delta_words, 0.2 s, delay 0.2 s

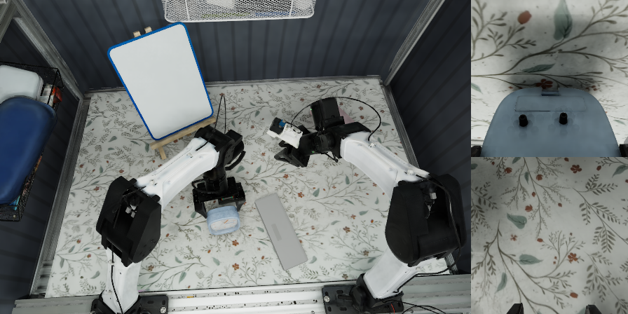R 120 734 389, -62 75 23, 36 1 93, 40. L -54 763 219, 8 91 -41, 98 1 21, 87. Camera 836, -2 89 45, 100 2 0

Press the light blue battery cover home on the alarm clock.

R right 0 open 1 L left 2 up 3 away 1 cw 1 open 1
